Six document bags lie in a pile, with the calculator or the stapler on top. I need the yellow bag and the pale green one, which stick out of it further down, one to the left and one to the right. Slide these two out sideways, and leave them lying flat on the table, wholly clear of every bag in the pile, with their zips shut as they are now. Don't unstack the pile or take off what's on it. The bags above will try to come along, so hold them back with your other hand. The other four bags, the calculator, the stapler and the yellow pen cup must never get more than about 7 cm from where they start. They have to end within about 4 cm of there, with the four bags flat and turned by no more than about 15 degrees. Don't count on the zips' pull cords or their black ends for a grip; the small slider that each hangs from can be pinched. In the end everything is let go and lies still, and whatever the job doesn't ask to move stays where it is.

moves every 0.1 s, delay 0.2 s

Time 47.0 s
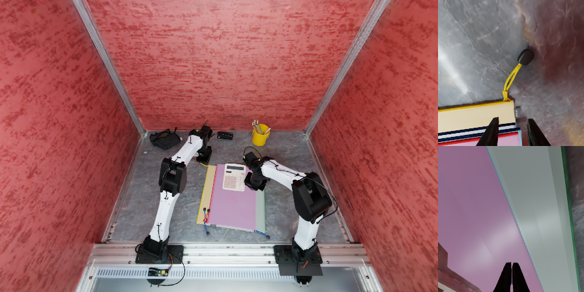C552 R549725351497600502588504453000 L486722392512599507521491597027

R503513507 L493518490492494511500
R503512507 L491516487493497509500
R503513507 L492513492495498508500
R503512507 L493513494497499507500
R503513507 L494513495497500507500
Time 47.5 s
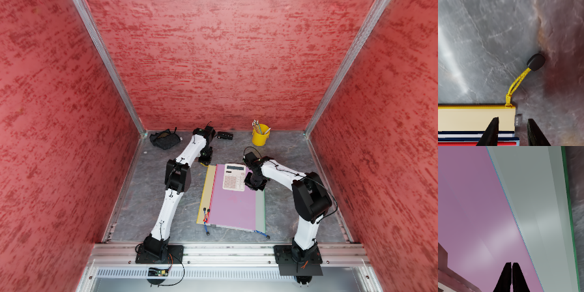C552 R549725351497600502588504453000 L486724391506600501512498599027

R503513507 L495513496497500506500
R503512507 L497512496497500504500
R503512507 L499507498
R503512507
R503513507 L500496502
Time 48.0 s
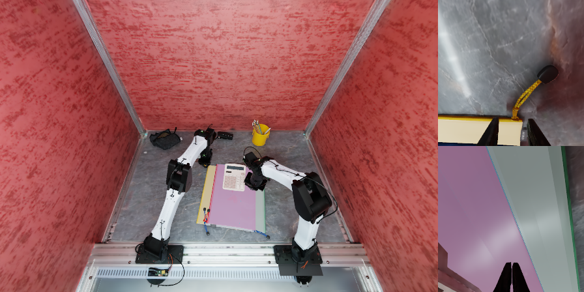C552 R549725351497600502588504453000 L485728390500600497512503599027

R503513507 L501496502
R503513507 L501497502
R503513507 L501498501
R503513507
R503512507
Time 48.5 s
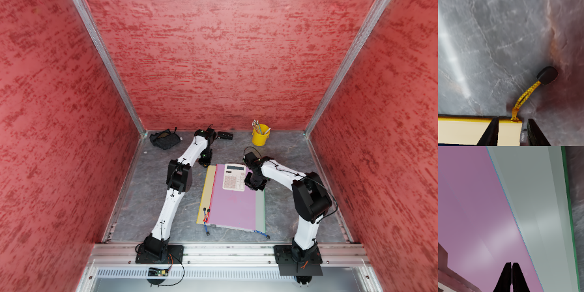C552 R549725351497600502588504453000 L485728390500600498512502599027

R503512507 L500503500500500500495
R503513507 L500508501500500500495
R503513507 L500512501500500500492
R503513507 L500516501500500500495
R504513507 L500514500
R503513507 L501510502
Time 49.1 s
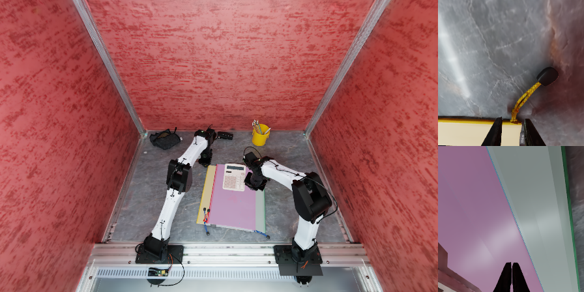C552 R549725351497600502588504453000 L485729390499600498512502599020

R503512507 L501508503
R503513507 L503506503
R503513507 L505506502
R503513507 L506506502
R503513507 L508506502
R503513507 L510506502
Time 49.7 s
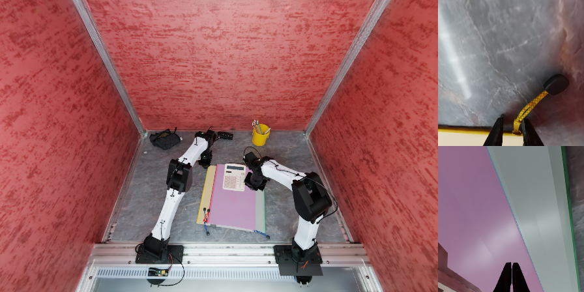C552 R549725351497600502588504453000 L484731389499600497511503599018

R503512507 L511506502
R503512507 L509506502501501499482
R503513507 L509506501501501498482
R503513507 L509506500500501498493
R503513507 L509506500500501498493
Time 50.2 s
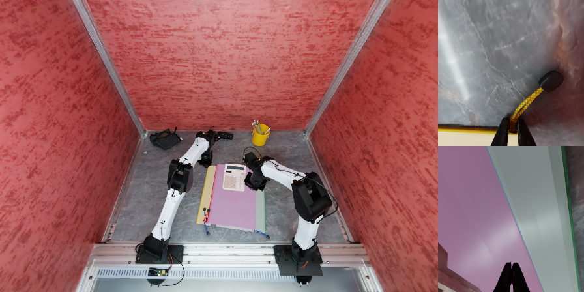C552 R549725351497600502588504453000 L485731390498600498511502599008

R503513507 L509506500500501498493
R503512507 L509506500
R503513507 L509506500
R503513507 L508506500
R503512507 L508505500
R503512507 L507505500
R503512507 L507505499
R503513507 L506505499
R503513507 L506505499
R503512507 L506505499
R503512507 L506505498
R503512507 L506505498
R503513507 L506505498
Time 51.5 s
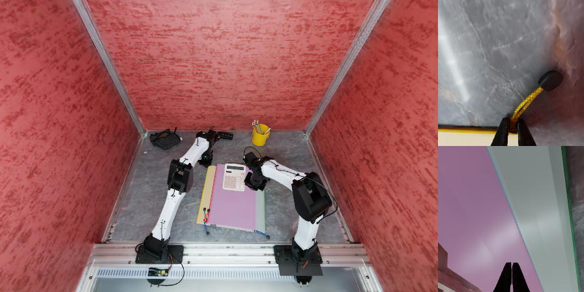C552 R549725351497600502588504453000 L485731390497600499512502599008

R503513507 L506505498
R503513507 L506505498
R503512507 L506505498
R504512502498499493500 L502502499
R505512497495499487500 L499498500
R505512497495499487500 L497498501
R507512498497500488500 L494498502
R507512498497500493500 L489498504499499498493
R507512498497501495500 L484498507
R506512498497501495500 L479498509499498498493
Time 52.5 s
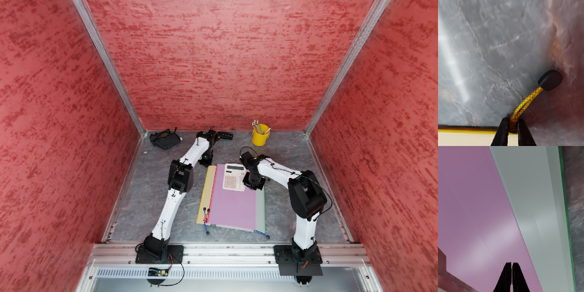C552 R549725351505600499589495454000 L485731391497600499512501599008

R506512498498501496500 L476497511
R505512498498500496500 L476497509
R505512498498500496500 L472497510
R505512497497500496500 L469497509500497502493
R505512497497500496500 L467497511500496503493
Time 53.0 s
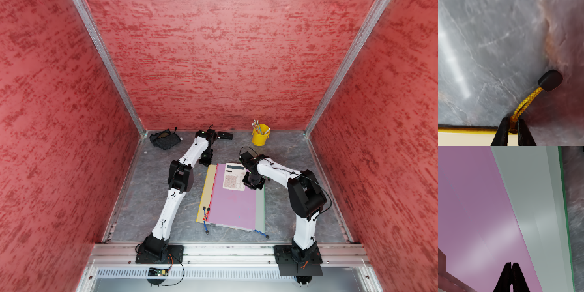C552 R549725351506600500588495453000 L486731392501600498514502599008

R505512497497500496500 L466497511500496504493
R505512497497500496500 L463497511501496505493
R506512497497500496500 L460497511501495505493
R506512496497500496500 L459497511501495506493
R506512496497500496500 L458497510500495506493
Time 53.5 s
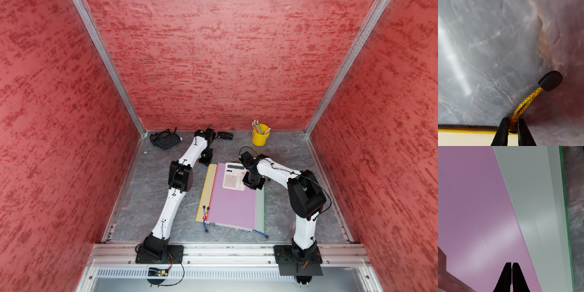C552 R549725351506600500588495453000 L486731393505600497515502599008

R506512496497500496500 L459497510501495507493
R506512496497500496500 L459497510501494507493
R506512496497500496500 L459497510501494508493
R506512496497500496500 L459497510501494508493
R506512496497500496500 L460497509501494508493
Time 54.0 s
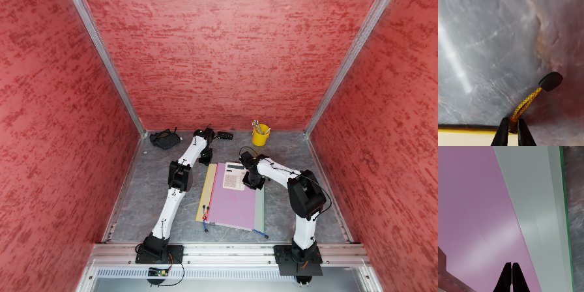C552 R549725351506600500588495453000 L486731393507600497515502599008

R506511495496500496500 L461497509502495509493
R507511494496500496500 L464497507502495509493
R508511492495500496500 L472497505501497509493
R509511490495500496500 L479497503501498509493
R509511490495500496500 L485497502501499507493
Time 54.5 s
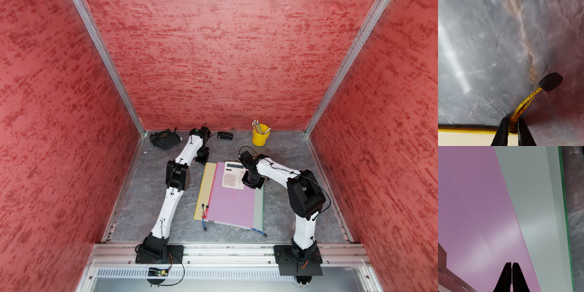C552 R548725353505600502588496453000 L481731395507600497512502599008

R509511489494500495500 L491497499501500505493
R509511489494500495500 L496497499501500504493
R509510489494500495500 L497497499501500503493
R509511489494500495500 L499497499
R509511489494500495500 L500497499
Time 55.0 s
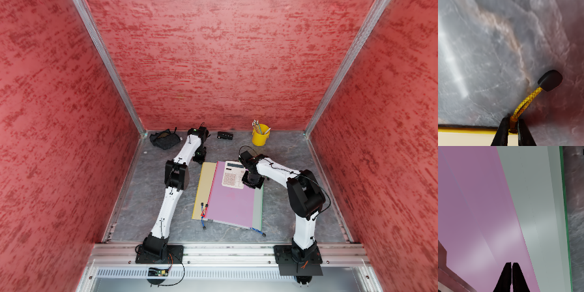C552 R548725353505600503588497453000 L476731396502600497509502600008

R509510489494500495500 L501498499
R509510489494500496500 L502498500
R509510489494500496500 L503498500
R509510489494500496500 L503498500
R510510489494500495500 L503498500
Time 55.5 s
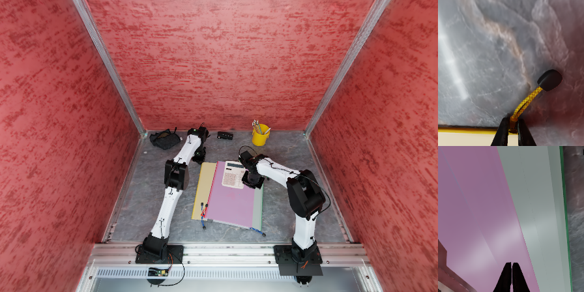C552 R548725353505600503588497453000 L475731396500600498509502600008

R509510489494500495500 L503498500
R509510489494500496500 L499498500
R509510489494500496500 L494498500
R509510489494500496500 L486498499
R509510489494500496500 L478498499
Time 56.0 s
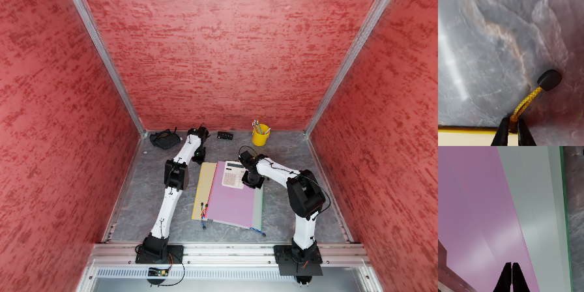C552 R548725353505600503588497453000 L475731396499600498509502600008

R509510489494500496500 L472498500
R509510489494500496500 L470497501
R509510489494500496500 L478497502501503499493
R509510489494500496500 L483497502501504499493
R509510489495500496500 L488497502501505498493
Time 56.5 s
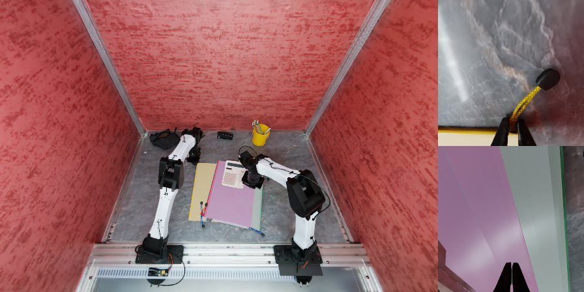C552 R548725353505600503588497453000 L466731394499600497506503600008

R510510489494500496500 L490497501501505498493
R510510489494500496500 L489497501501505498493
R510510489494500496500 L492497501501505498493
R509510488494500496500 L493497501501505498493
R509510488494500496500 L494497501500505498493
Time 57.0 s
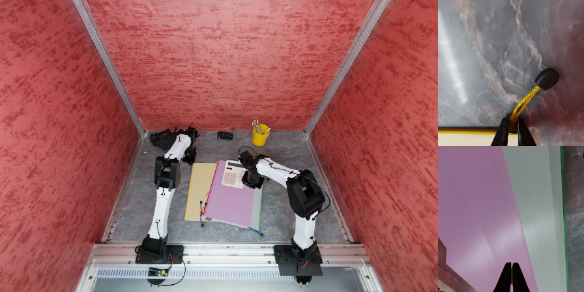C552 R548725353505600503588497453000 L461731394498600498506503600008

R509510488494500496500 L493497501500505498493
R509510488494500496500 L492497501500505497493
R509510488494500496500 L496497500500504497493
R509510488494500496500 L500497500500504497493
R510510489494500496500 L502497499500504497493
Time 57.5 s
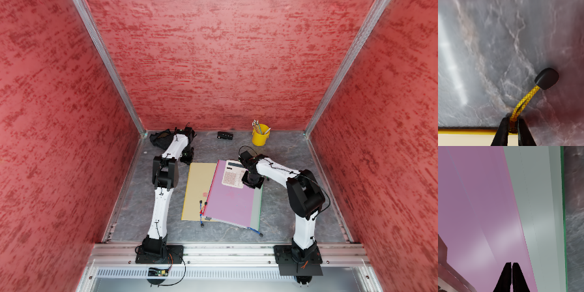C552 R548725353505600503588497453000 L457731395498600498506502600008

R510510489494500496500 L503497500500504497493
R510510489494500496500 L503497500500504497493
R509510488494500496500 L503497500500504497493
R509510488494500496500 L503497500500504497493
R509510488494500496500 L503497500500504497493
R509510488494500496500 L503497499500503498493
R509510488494500496500 L503497499500503499493
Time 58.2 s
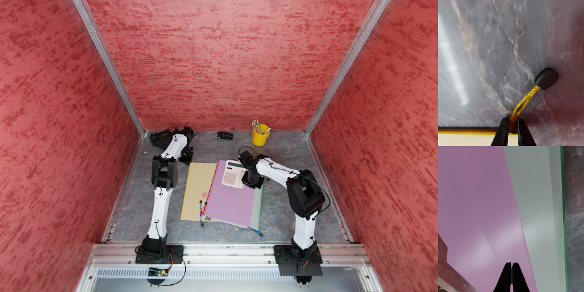C552 R548725353505600503588497453000 L456731395499600498507502600008

R510510488494500496500 L503497499
R510510489494500496500 L503497499
R510510488494500496500 L503497499
R509510488494500496500 L497497497
R509510488494500496500 L491497495500502499493
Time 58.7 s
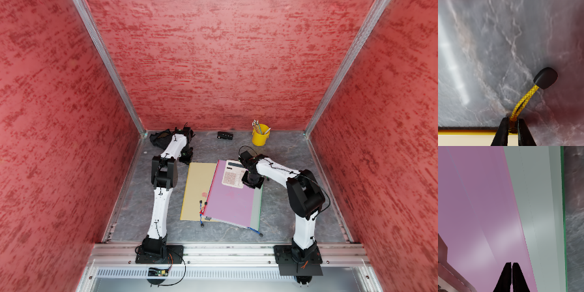C552 R548725353505600503588497453000 L456731395500600498508502600008

R509510488494500496500 L481497491500503499493
R509510488494500496500 L475497490
R509510489494500496500 L481498493
R510510489494500496500 L484498496501501500493
R510510489494500496500 L487500497
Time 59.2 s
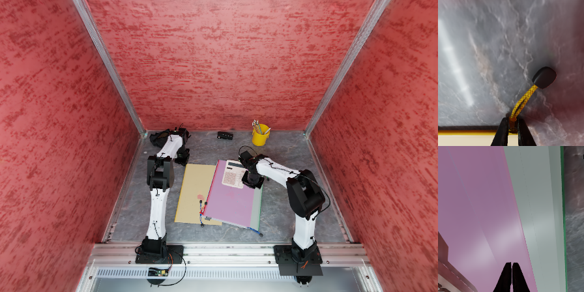C552 R548725353505600503588497453000 L450731392500600497513503599008

R509510488494500496500 L488500497
R509510488494500496500 L488498497
R509510488494500496500 L492497499
R509510489494500496500 L494498499
R509510489494500496500 L495498500501497500493
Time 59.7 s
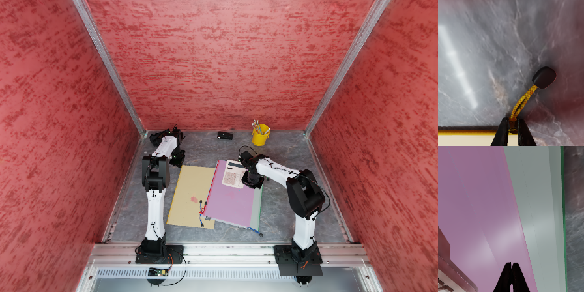C552 R548725353505600503588497453000 L444731390500600497516503599008

R509510489495500496500 L493498499
R509510489495500496500 L492498499501498500493
R510510489494500496500 L492498498501497500493
R509510489494500496500 L495498499501497500493
R509510489494500496500 L498498501501496500493
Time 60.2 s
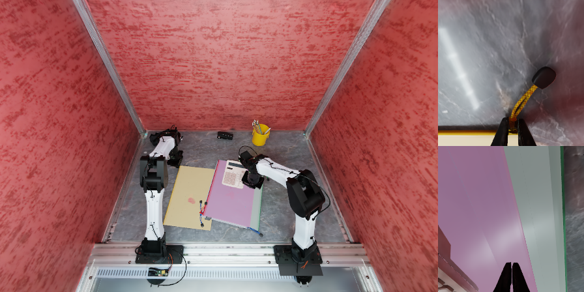C552 R548725353505600503588497453000 L442731389500600497518503598008

R509510488494500496500 L501498502501496500493
R509510489494500496500 L502498502501495500493
R509510489494500496500 L502498502501495500493
R509510489494500496500 L502498502501495500493
R509510489494500496500 L502498502501495500493
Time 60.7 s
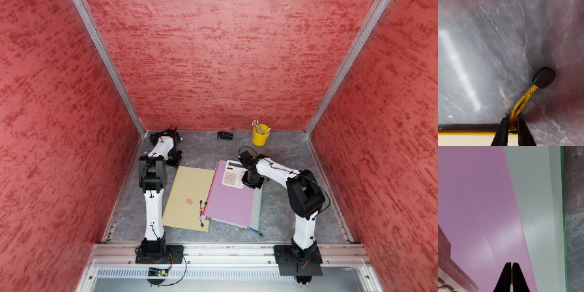C552 R548725353505600503588497453000 L440731389500600497519503598008

R509510489495500496500 L502499501501495500493
R509510489494500496500 L502498501501495499493
R509510489494500496500 L502498501501495499493
R509510489494500496500 L503499501501496499493
R509510489495500496500 L503500502501497499493
R509510489494500496500 L503500501
R509510489494500496500 L502501501
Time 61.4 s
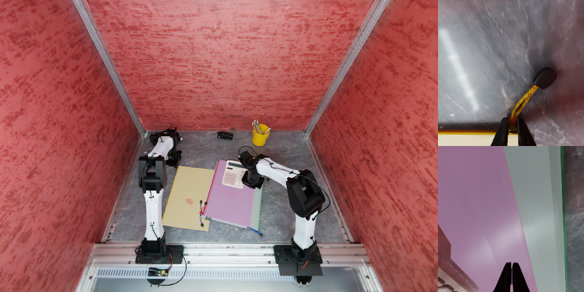C552 R548725353505600503588497453000 L440730389499600497516503599008

R509510489494500496500 L502501501
R509510489494500496500 L502500502
R509510489494500496500 L502500501
R509510489494500496500 L502500501
R509510489494500496500 L489500503501502499493
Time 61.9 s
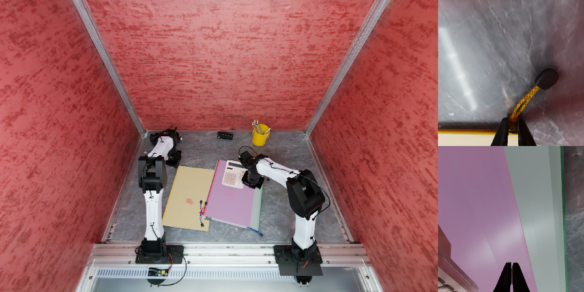C552 R548725353505600503588497453000 L440730389499600497514503599008

R509510489494500496500 L476500504501503499493
R509510489495500496500 L465500506501504499493
R509509489495500496500 L459500507501505500493
R509510489494500496500 L461500508501507501493
R509510489494500496500 L469503506499509502493
R509510489494500496500 L479508502497510502493
R509510489495500496500 L483513499495509501493
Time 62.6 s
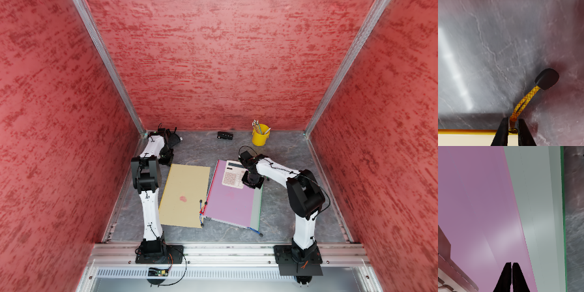C552 R548725353505600503588497453000 L429727391502600501512498599008

R509510489494500496500 L484518496494508501493
R509510489494500496500 L483519494493507501493
R509510489494500496500 L484518494494507501493
R509510489494500496500 L485517496494507501493
R509510489494500496500 L485516496494507501493
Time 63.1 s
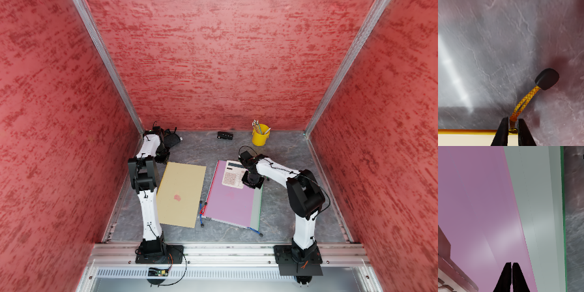C552 R548725353505600503588497453000 L424726393501600503516497599008

R509510489495500496500 L486517496494506501493
R509510489494500496500 L489517495494506501493
R509510489494500496500 L491517494494505501493
R509510489494500496500 L494517495494505501493
R509510489494500496500 L494517495494505501493
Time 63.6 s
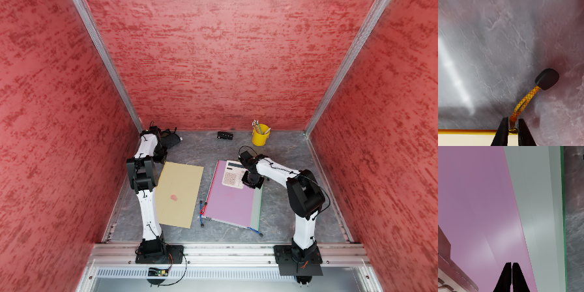C552 R548725353505600503588497453000 L420726393501600503517497598008

R509510489495500496500 L494517495494505501493
R509510489494500496500 L494517494494505501493
R509510489494500496500 L495515494495504501493
R509510489494500496500 L495509495496503501493
R509510489494500496500 L496503498
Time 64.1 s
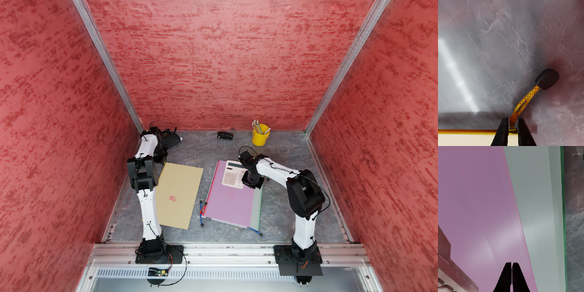C552 R548725353505600503588497453000 L420729393502600500520499598008

R509510489494500496500 L498500499
R509510489494500496500
R509510489495500496500
R509510489494500496500
R509510489494500496500
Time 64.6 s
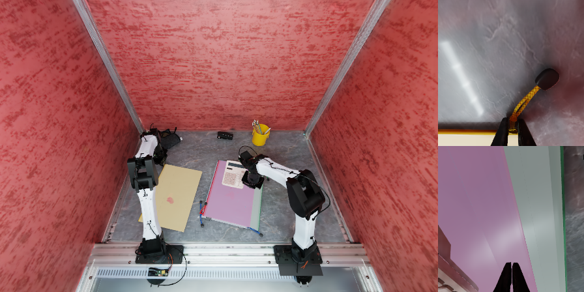C552 R548725353505600503588497453000 L419730392501600498523502597008

R510510489494500496500 L500499500501499500514
R509510489494500496500 L500499500500499500513
R509504489494500496500 L499492500500499500513
R509497488495500496500 L498485500
R509487489494500496500 L505476498501504500500
R509476489494500496500 L512470495501509500500
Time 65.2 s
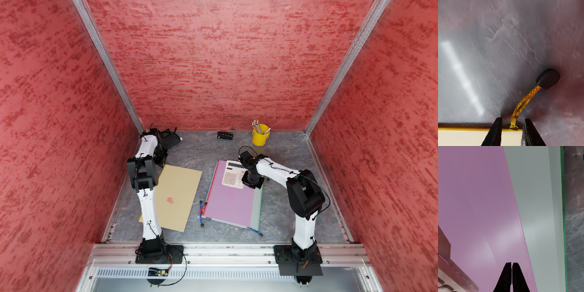C552 R548725353505600503588497453000 L419730392501600497523502597022

R514475493495502496514 L525470488501514499500
R516475503499503499507 L535466485503517499500
R518478508501504500500 L542465485504518499500
R520480513502506501500 L545470487505519499493
R518480517503507502505 L545478488505519499493
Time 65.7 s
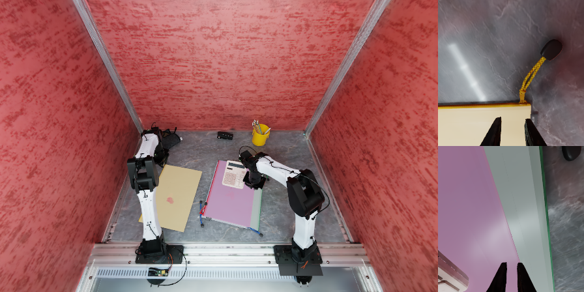C552 R551723350509599495587490452007 L424724387501600495533505594022

R514480519504507503505 L542484487504518499500
R513483520504507503508 L542486487504518498493
R513485520503507503505 L543485489506518498493
R513487519502507502500 L542485489506518498500
R512488519502508503505 L544485489506518497493
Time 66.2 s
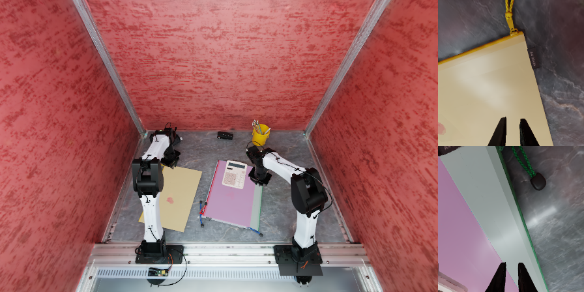C552 R558721356508600496582491444012 L440719380500600494553505584010

R512488519502508503505 L545486489506518497493
R511488518503509503500 L544489488505517497500
R511488519503509504505 L545490487505518497500
R511488520503509504505 L546491487505518497500
R510488521503509504500 L544491487505517496500
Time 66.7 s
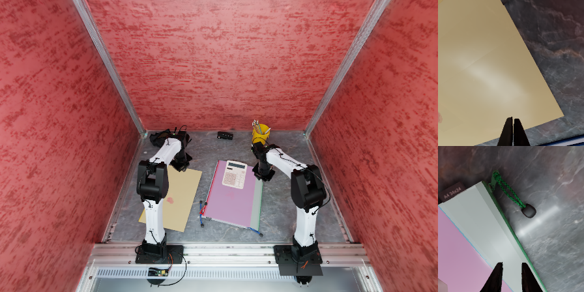C552 R563722362508600495577491437019 L456718374499600496571503570000

R510489521503509504505 L544491486505517496500
R510489519502510504505 L545492486505517496500
R509489518502509504500 L544493486505517496500
R510490519502510504500 L546495486505518495500
R510491519502510504500 L546496486504518495500
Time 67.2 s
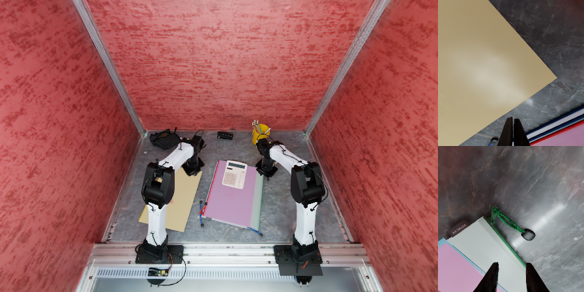C552 R568723369506600496570493429026 L472718367499600497585503553000

R510492519503510504500 L544496487504517495500
R508493517503509504500 L541497488504516495500
R506492514503508504500 L535500490503515495500
R504491514503507504500 L529501491502513496500
R503491514504507504500 L524502493502511496500
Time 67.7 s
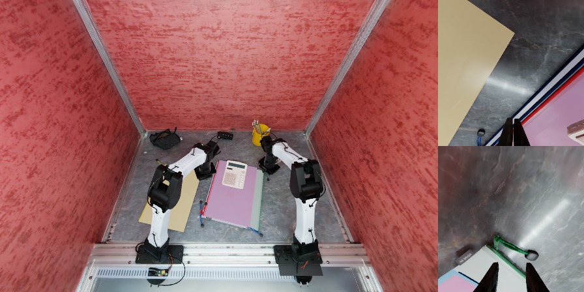C552 R572726374504600495562493422026 L487719361500600499594500533000

R503490513504506504500 L521503494501510497500
R502490512504505504500 L519505495501509497500
R501490512504505503500 L516506495500508497500
R500490512505505503500 L515508496500508497500
R500490511505505503500 L514510495499508498500
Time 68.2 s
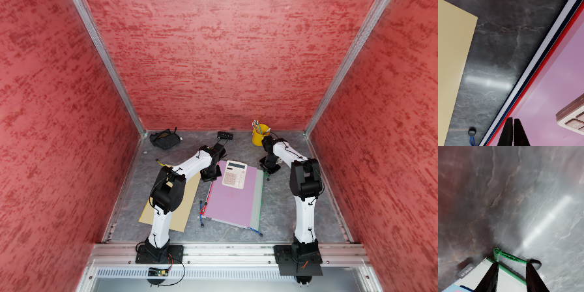C552 R574728376503600494557493418026 L494720359501600501598498522000

R500490511505505503500 L515511494499508498500
R500490509504504503500 L514511494499507498500
R501490508503503503500 L512509495499505498500
R501490507503502503500 L509507497499504498500
R501489507503502503500 L507506497499503498500
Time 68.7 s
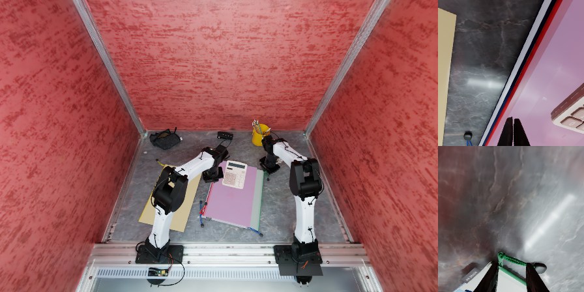C552 R574728377503600496554495416026 L496721359502600502599498515000

R500488508504502503500 L507506497499502498500
R500488508504502503500 L507505497499502498500
R500488507504502503500 L507505497499502498500
R499489506503501502500 L506505497
R499490505503500501500 L505504497
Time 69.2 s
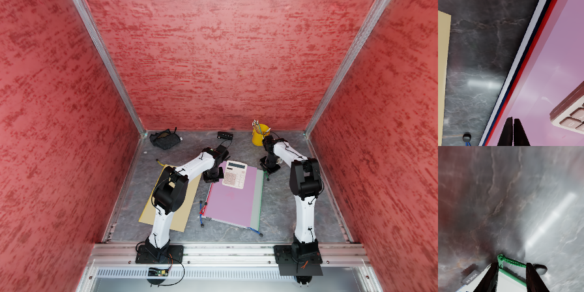C552 R574728377502600496553495415026 L497721359502600502599498514000

R499491503 L503502498
R499494500
R500495499
R500495499
R500496499
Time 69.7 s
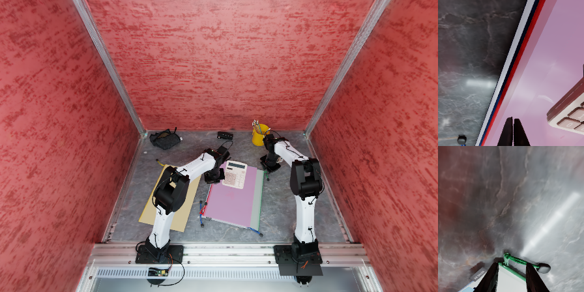C552 R574727379500600497552498415026 L499723358504600501599496512000

R500498499
R500501498
R500502498
R500503498
R500502498
